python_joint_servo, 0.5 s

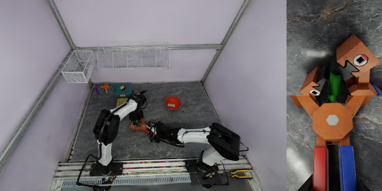R joints 56 92 38 1 4 4, 215 -6 19, 40 46 -79, 77 -64 1, 50. L joints -32 111 84 -62 1 -39, 306 113 56, -1 0 -100, 13 -99 0, 15. Camera -106 77 873, 63 -2 -78, -3 -100 0
right.servo_j([0.976, 1.601, 0.657, 0.021, 0.064, 0.071])
right.gripper.move(0.050)
left.servo_j([-0.554, 1.936, 1.458, -1.084, 0.013, -0.688])
left.gripper.move(0.015)

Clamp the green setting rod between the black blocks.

right.servo_j([0.975, 1.597, 0.659, 0.060, 0.056, 0.073])
right.gripper.move(0.049)
left.servo_j([-0.547, 1.940, 1.460, -1.071, 0.014, -0.683])
left.gripper.move(0.000)
